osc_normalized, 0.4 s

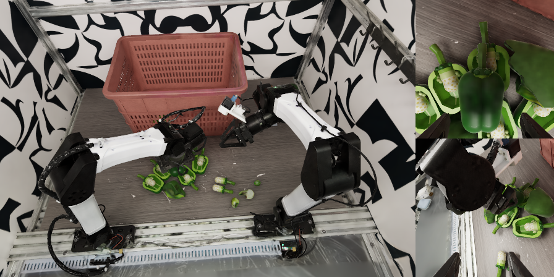R 222 -116 232, -15 85 -50, 84 -16 -52, 51. L 238 60 92, 32 14 -94, 38 -92 -1, 75. Camera -186 -45 841, 57 -3 -82, -7 -100 -2

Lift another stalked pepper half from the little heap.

[0.000, -0.001, -0.003, 0.000, 0.000, 0.000, -0.11, 0.029, 0.023, -0.049, -0.027, 0.092, 0.010, -0.60]
